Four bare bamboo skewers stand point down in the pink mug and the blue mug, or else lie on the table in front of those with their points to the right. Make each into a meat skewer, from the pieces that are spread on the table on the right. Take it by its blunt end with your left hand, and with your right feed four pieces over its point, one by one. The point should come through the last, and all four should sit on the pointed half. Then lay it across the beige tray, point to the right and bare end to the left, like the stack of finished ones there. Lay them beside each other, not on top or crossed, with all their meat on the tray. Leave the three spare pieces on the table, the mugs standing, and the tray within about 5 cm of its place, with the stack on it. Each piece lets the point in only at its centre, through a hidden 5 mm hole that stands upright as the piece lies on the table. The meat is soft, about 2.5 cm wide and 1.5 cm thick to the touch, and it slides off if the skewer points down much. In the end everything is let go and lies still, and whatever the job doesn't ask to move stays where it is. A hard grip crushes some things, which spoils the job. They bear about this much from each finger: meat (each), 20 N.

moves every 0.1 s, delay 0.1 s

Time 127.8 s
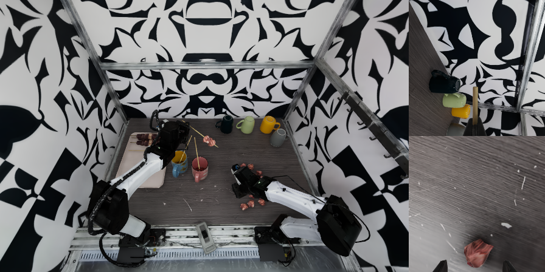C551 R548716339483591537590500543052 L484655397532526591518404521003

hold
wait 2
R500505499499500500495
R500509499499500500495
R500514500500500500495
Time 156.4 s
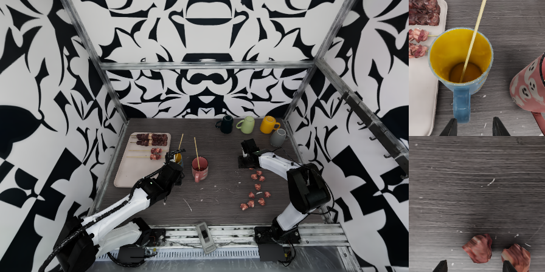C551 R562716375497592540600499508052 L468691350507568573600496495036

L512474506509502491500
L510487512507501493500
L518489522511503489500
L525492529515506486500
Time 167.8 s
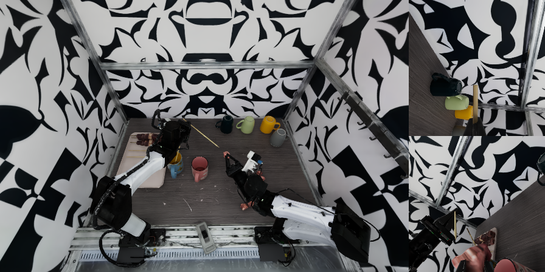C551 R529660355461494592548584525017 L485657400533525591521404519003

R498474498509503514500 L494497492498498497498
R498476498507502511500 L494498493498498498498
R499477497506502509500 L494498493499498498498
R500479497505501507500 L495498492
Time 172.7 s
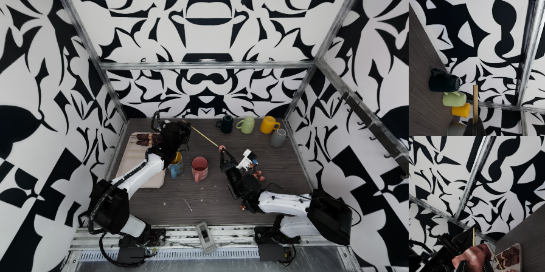C551 R524654358466481592538587532017 L487656396534526591519404520003

L517499492500504500498
L519499491500505500498
L518499491500505500498
L516499492500504500498
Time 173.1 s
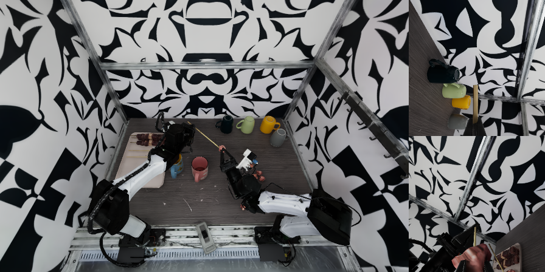C551 R524654358466481592538587532017 L492656393538526589520404519003

L509499495
L507499496500502500498
L506500497
L508500496500502500498
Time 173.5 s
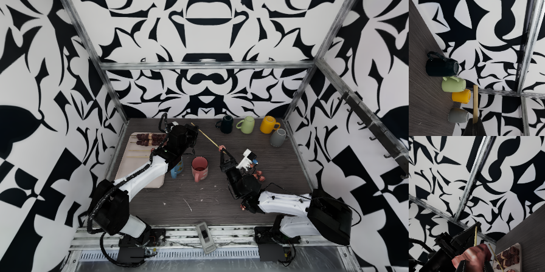C551 R524654358466481592538587532017 L496656392541526588520404519003

L509499495
L508500496500502500498
L507500496
L504500498500501500498
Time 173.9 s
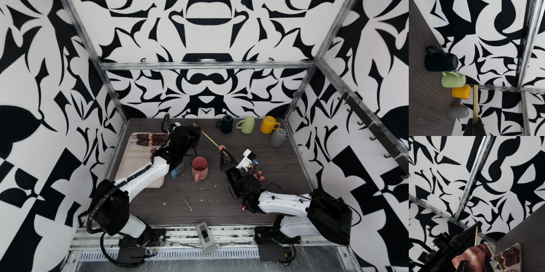C551 R524654358466481592538587532017 L499656390543526586521404518003

L502499499
hold
hold
hold
R500501500500500499535
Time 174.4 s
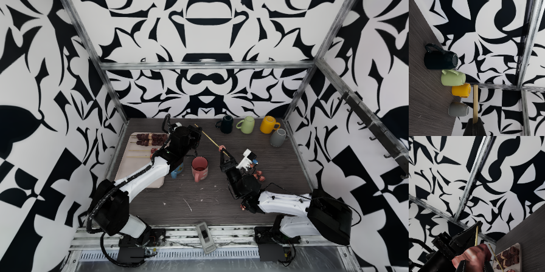C551 R524654358466481592538587532017 L500656389544526586521404518003

R500501500500500499535
R508498499500500499520
R516496497
R530496493499499498500
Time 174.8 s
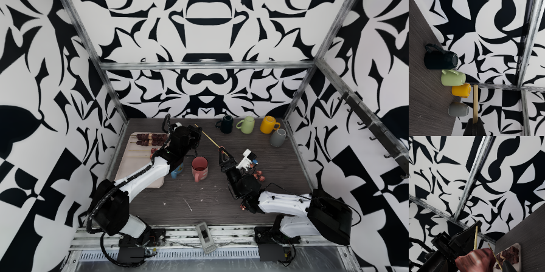C551 R524655358466482592539587531052 L500656389544526586521404518003

R540495491498499497500
R535499492497498497500
R527517495492496492500 L497500502
R520537498486494486500 L494500504500499500498
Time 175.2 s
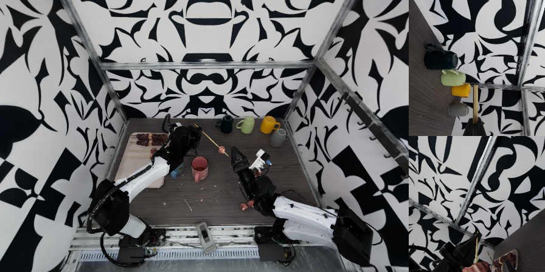C551 R537650355468480593540586532052 L500656389544526586521404518003

R513540499486494486500 L494500504
R511543502485494486500 L490500506500497500498
R511548506484493485500 L485500509500496500498
R512547507485494486500 L484499509500496500498
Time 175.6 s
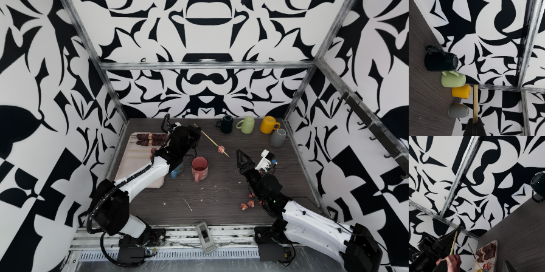C551 R544658356465495593550583523052 L499656390543526587521404518003

R514545507485494486500 L482500510500495500498
R512543506486493486500 L481500510500495500498
R511537505488493487500 L482500510500495500498
R512539506488493487500 L482500510500495500498
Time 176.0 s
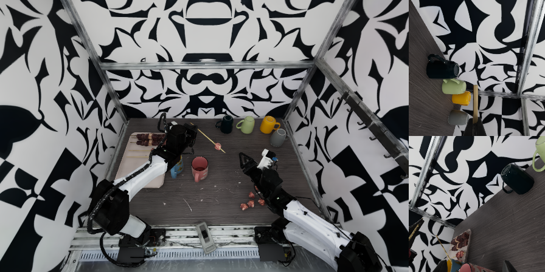C551 R550671360464514592561578512052 L493656393539526588520404519003

R512541507487492486500 L483499509500496500498
R512536507488493487500 L485499508500496500498
R512535507488493487500 L486499507500497500498
R512531509489492487500 L488499506500497500498
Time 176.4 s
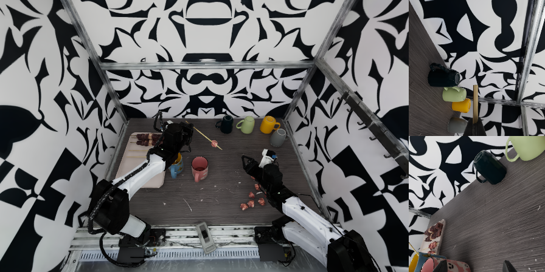C551 R557685363465534588572569502052 L489656395535526590519404520003

R511523510492493488500 L489499505
R513520513492493487500 L490499505500498500498
R513519514491492485500 L491499505500498500498
R509511512494494489500 L493499504
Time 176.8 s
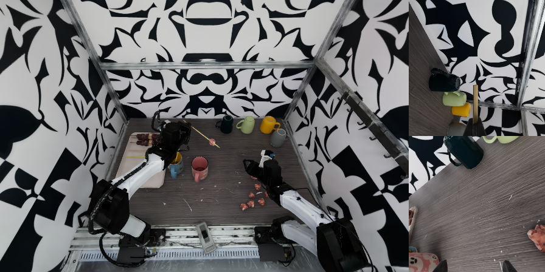C551 R562698366468551580581558495052 L486656397533526591519404520003

R510513511492494487500 L496500502
R510515510491494486500 L497499502
R513517512488494483500 L497500502
R515519511486495481500 L498499502
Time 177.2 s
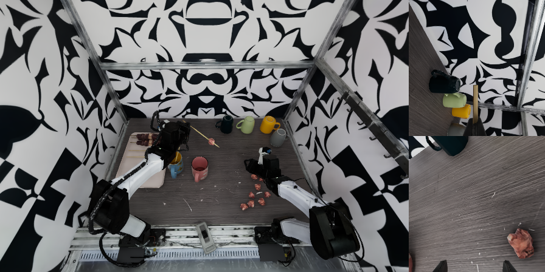C551 R565704369472564572589545494052 L485656397532526591519404520003

R515517508485495480500 L498499502
R516516507484496479500 L498499501
R513511503488498484500
R513511500488498484500
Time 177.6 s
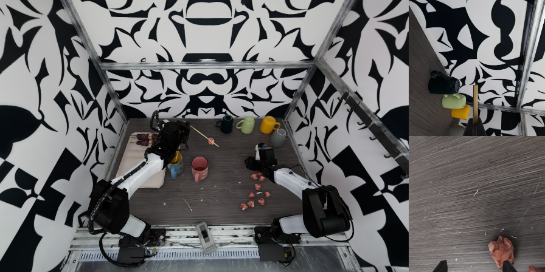C551 R569710374483579558597525493052 L484656397532525591518404520003

R512511498487498484500
R509508500489498486500
R508506500490498487500
R509506498489499488500
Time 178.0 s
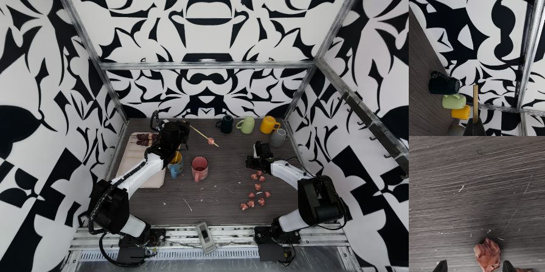C551 R571713374492586550599513494052 L484656397531525591518404520003

R508506499490499489500
R508506499492500491500
R508506498494500493500
R507505498496500495500
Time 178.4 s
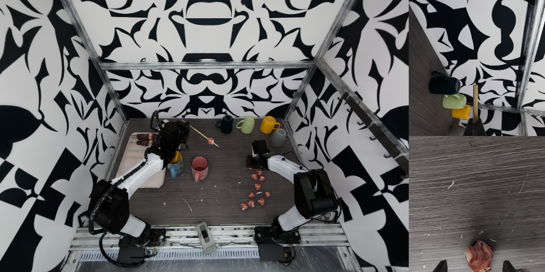C551 R573716374499590543600503496052 L484656397531526591519404520003

R504501500497500497500
R503499501
R502497501
R502498501
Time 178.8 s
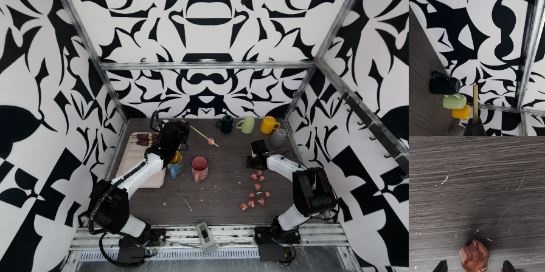C551 R573717374501591541600500497052 L484656397531526591519404520003

R503498500
R502498500
R502498500
R502499500
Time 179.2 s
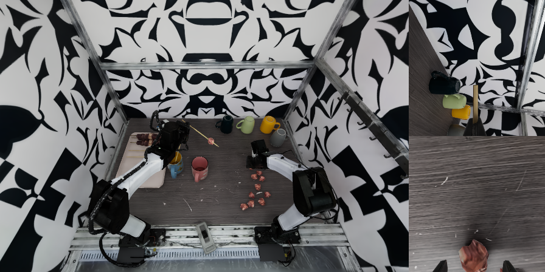C551 R574716374502591540600499496052 L484656397532526591519404520003

hold
hold
hold
hold
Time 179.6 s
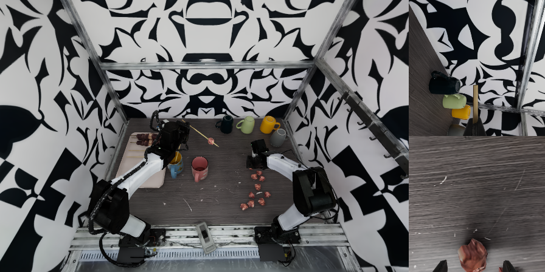C551 R574716374502592540600499496052 L484656397532526591519404520003

hold
R499504500501501500495
R499509499501501500495
R499513499501501500495
R498517497501501501495
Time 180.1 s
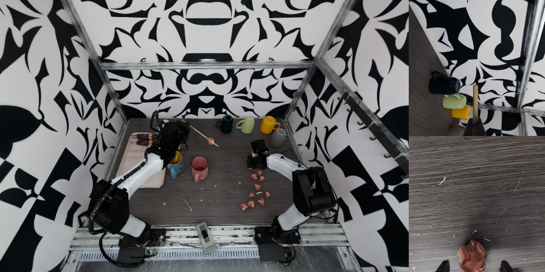C551 R574717374503592540600499496048 L484656397532526591519404520003

R498519495500501501495
R498519494500500501495
R497515496500500501495
R497513497501500501495
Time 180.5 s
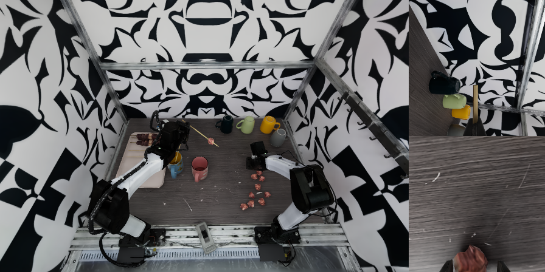C551 R574721374503592540600499495041 L484656397532526591519404520003

R497510497501500501495
R497508496500500500495
R497507496500500500495
R498506496500500500495
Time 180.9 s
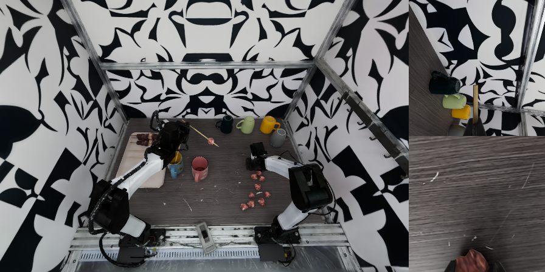C551 R574722374503591540600499495034 L484656397532526591519404520003

R499506496500500501495
R499505496500500501495
R499505496500500501495
R499503497500500501495
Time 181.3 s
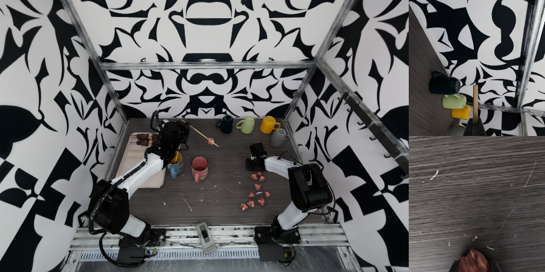C551 R574723374503591541600499495027 L484656397532526591519404520003

R499502498500500500495
R499500498500500500495
R498492498500500501495
R498484498500500501495
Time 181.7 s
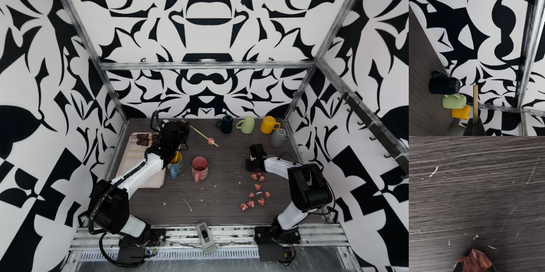C551 R573724373503591541600499495020 L484656397532526591519404520003

R492468495504501505495
R485451493508501509495
R477439493513502515495
R473438490515503519495
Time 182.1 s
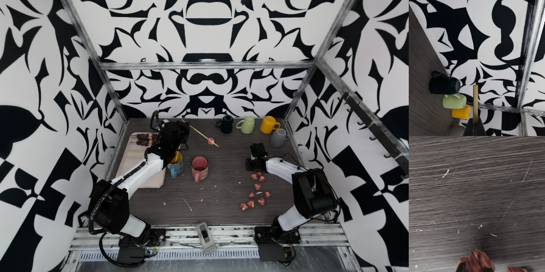C551 R571716372500589545600503494017 L484656397532526591519404520003

R471445485514503520508
R469451482513504521500
R468452483514504521500
R467450485515504522500
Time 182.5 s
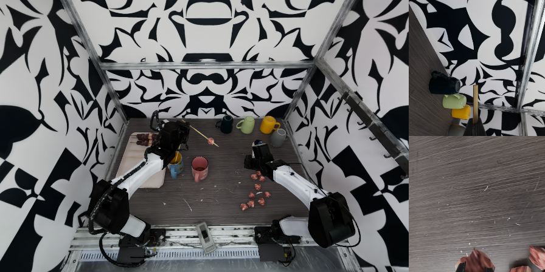C551 R561697367483578561597525494017 L484656397532526591519404520003

R467447487517505523500
R466444490518505524500
R467443491519506524500
R468442493520507523500
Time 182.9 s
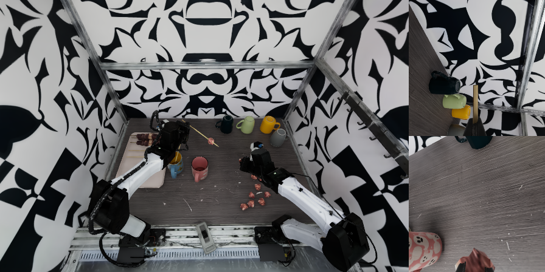C551 R550686362470566569590543498017 L484656397532526591519404520003

R471444495520508524500
R474445498521509524500
R479448501522510525500
R482449502522510526500
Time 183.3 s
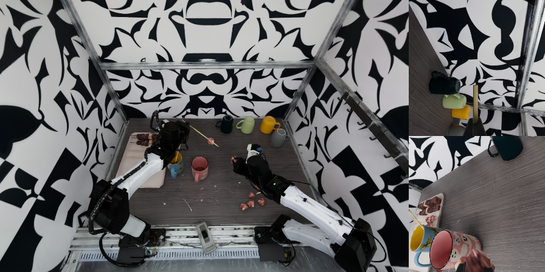C551 R538675357461548579580560504017 L484656397532526591519404520003

R485450503523510527500
R486449503524510528500
R488450504524510528500
R489452505524509528500
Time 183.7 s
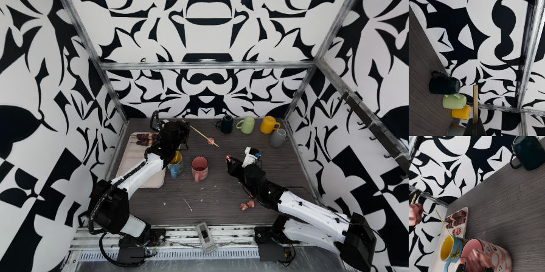C551 R530668356457523587566574513017 L484656397532526591519404520003

R491456505524509529500
R493457504524508529500
R496458502521507527500
R499456502519506524500
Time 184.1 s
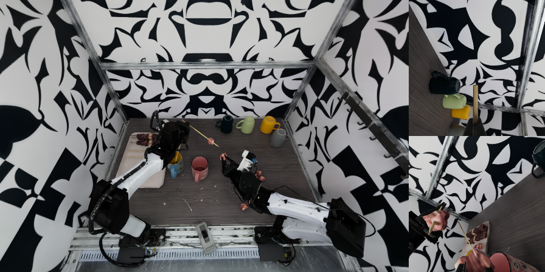C551 R525666357459504591554582520017 L484656397532526591519404520003

R502458500517505520500
R501465500513504514500
R500473500509503509500
R501478500507503506500
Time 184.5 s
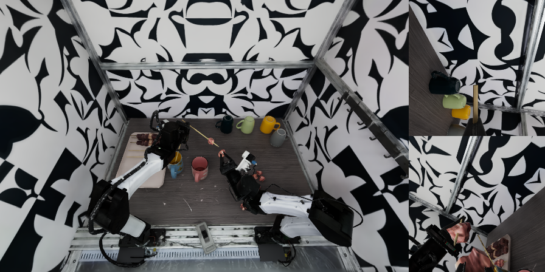C551 R524660357463488592542587528017 L484656397532526591519404520003

R501481500506502504500
R501482500505502503500
R501483500505502503500
R501484500504501502500
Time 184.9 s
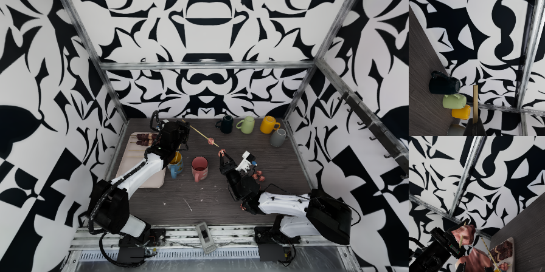C551 R524659357465486592540587529017 L484656397532526591519404520003

R501484501504501502500
R500486501504501502500
R500486501503501502500
R500490500
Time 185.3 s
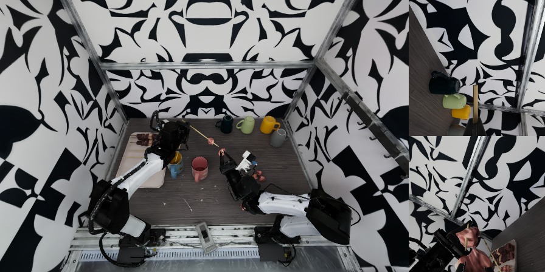C551 R524657357465483592540587531017 L484656397532526591519404520003

R500496500
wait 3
R501500500500500501500 L501500500
R502499501500501501500 L502501500
R502499501 L505501498
R502499501 L507500497500502500498
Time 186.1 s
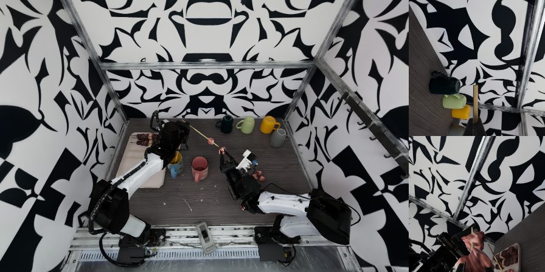C551 R524655357467482592539587531017 L484656397532526591519404520003

R501499501 L509500497
L511501496500503500498
L511501495
L511500495
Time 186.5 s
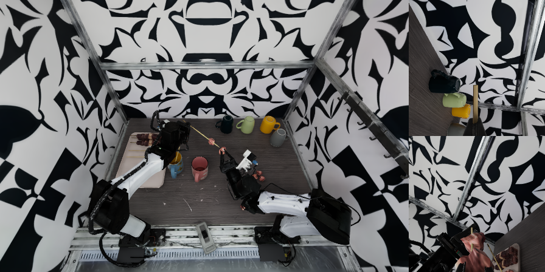C551 R524655358467482593539587531017 L485656397532526591519404520003

L511500495500503500498
L511500495
L511501495
L511500495500503500498
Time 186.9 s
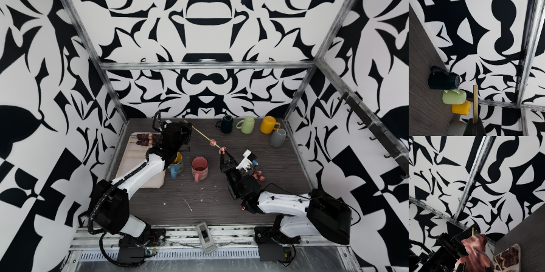C551 R524655358467481593539587531017 L488656396534526590519404520003

L510500495
L510500495
L511501495500503500498
L511501495
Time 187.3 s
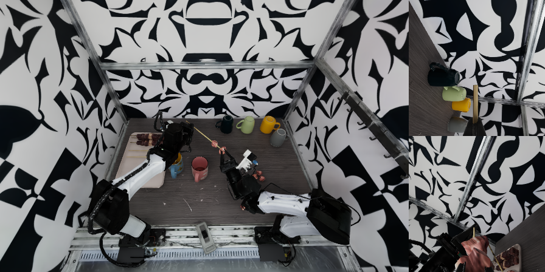C551 R524655358467481593539587531017 L490656394537526590520404519003

L511501495
L511501494500503500498
L511501495
L510501495
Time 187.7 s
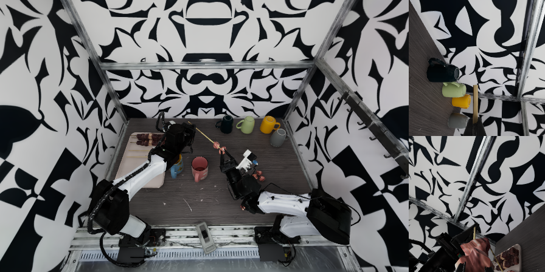C551 R524655358467481593539587531017 L492656393538526589520404519003

L511501494500503500498
L511501494
L510501495
L510501494500503500498
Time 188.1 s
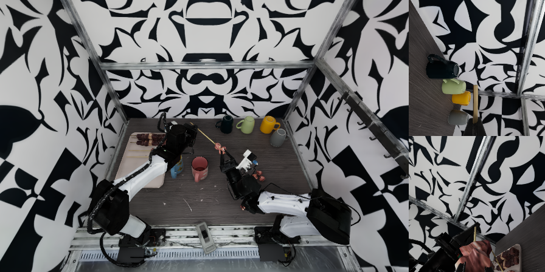C551 R524655358467481593538587531017 L495656392540526588520404519003

L510501495
L511501494
L511501494500503500498
L511501494
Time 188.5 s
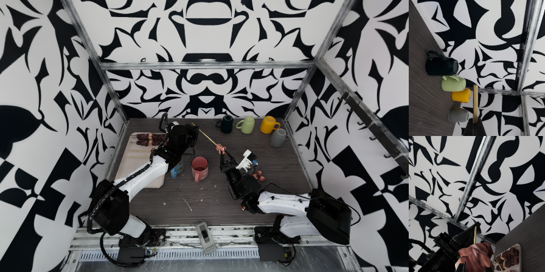C551 R524655358467481593538587531017 L497656391542526587521404518003

L508501496
L506501497
L505501498
L504501498
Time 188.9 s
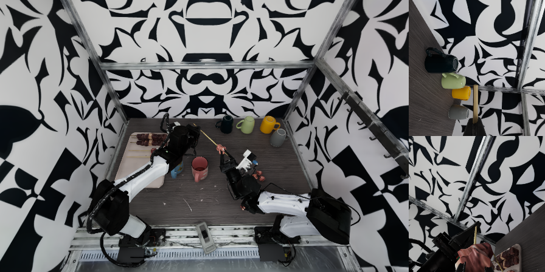C551 R524655358467481593538587531017 L498656390543526587521404518003

L504501498
L502501499
hold
hold
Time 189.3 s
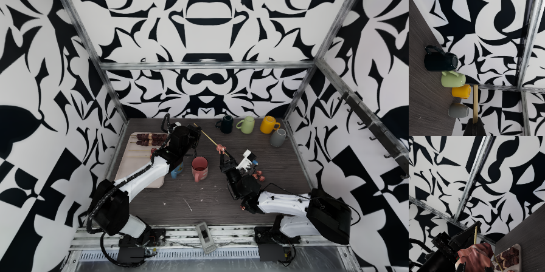C551 R524655358467481593538587531017 L499656390544526586521404518003

hold
R500500500500500500535
R500500500500500500535
R508498498500500500520
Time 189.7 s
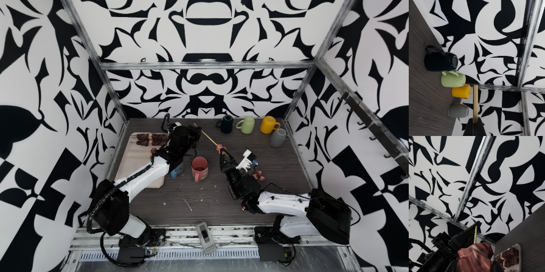C551 R524655358467481593538587531042 L499656390544526586521404518003

R516495496
R530496493499500498500
R541500489497499496500
R534510490495498493500
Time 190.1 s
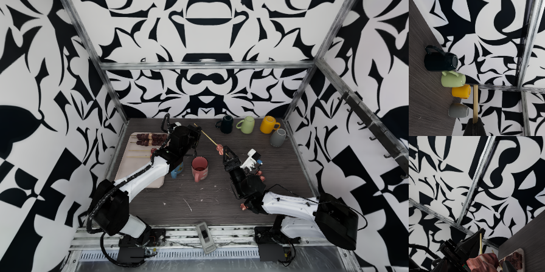C551 R530650357470478593536587532052 L499656390544526586521404518003

R525530491490495487500 L497500502
R517549493485493480500 L495501504500499500498
R511554495484494480500 L494500504
R511557494483493480500 L490500506500497500498
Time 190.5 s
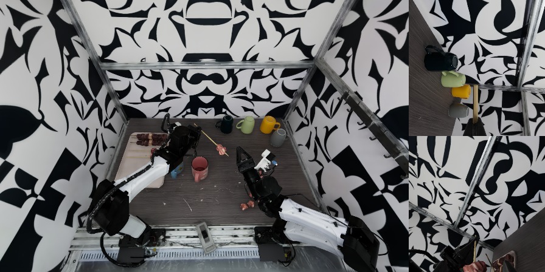C551 R542650355469483594541587529052 L499656390544526586521404518003

R511562493482493479500 L485501509500496500498
R512561493483493480500 L484501509500496500498
R513561491482493480500 L482501510500495500498
R513562490481493479500 L480501511500495500498
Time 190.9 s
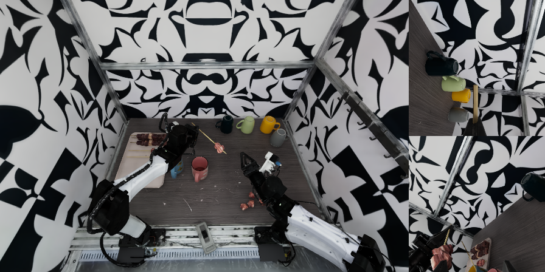C551 R548661354465501594553583519052 L495656392540525588520404518003

R512558490483493481500 L482501510500495500498
R514560489482493480500 L482501509500495500498
R516563488482492479500 L483501508500496500498
R515557488484493481500 L485501507500496500498
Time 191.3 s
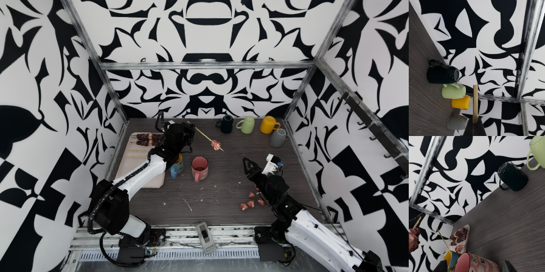C551 R554671353464517592563577511052 L491656394537525589520404519003

R515557486483492481500 L486501507499496500498
R515557486483491481500 L488501506499497500498
R514552487484492483500 L489501505
R515553485484492482500 L489501505500497500498
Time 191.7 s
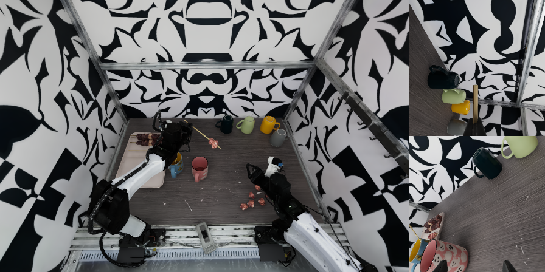C551 R562684351467537587576565501052 L487656396534525591519404520003

R515555484482491481500 L490501505
R511547485485492484500 L493501503
R513546485484492483500 L494501503
R513545485482491481500 L496501502
